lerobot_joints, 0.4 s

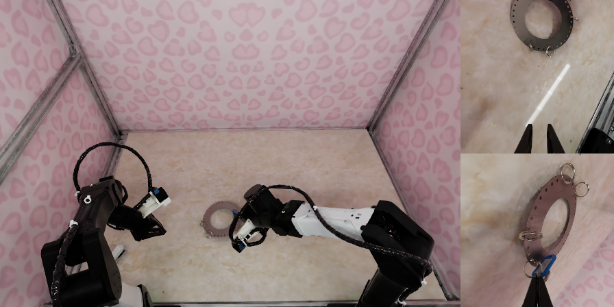R joints 49 99 56 -9 2 -99, 284 18 68, 42 44 -79, 39 70 59, 2. L joints 19 84 54 -69 35 68, 223 278 110, 6 -58 -81, -74 -57 36, 16. Camera -123 56 879, 64 1 -77, -1 -100 -1
{"right_j1.pos": 49.5, "right_j2.pos": 99.3, "right_j3.pos": 55.8, "right_j4.pos": -8.8, "right_j5.pos": 2.4, "right_j6.pos": -99.3, "right_grip.pos": 2, "left_j1.pos": 18.7, "left_j2.pos": 83.6, "left_j3.pos": 54.1, "left_j4.pos": -69.1, "left_j5.pos": 34.9, "left_j6.pos": 68.0, "left_grip.pos": 17}

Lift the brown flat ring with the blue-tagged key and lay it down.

{"right_j1.pos": 48.0, "right_j2.pos": 102.8, "right_j3.pos": 53.4, "right_j4.pos": -3.6, "right_j5.pos": 1.8, "right_j6.pos": -100.0, "right_grip.pos": 0, "left_j1.pos": 18.7, "left_j2.pos": 83.6, "left_j3.pos": 54.1, "left_j4.pos": -69.1, "left_j5.pos": 34.9, "left_j6.pos": 68.0, "left_grip.pos": 18}
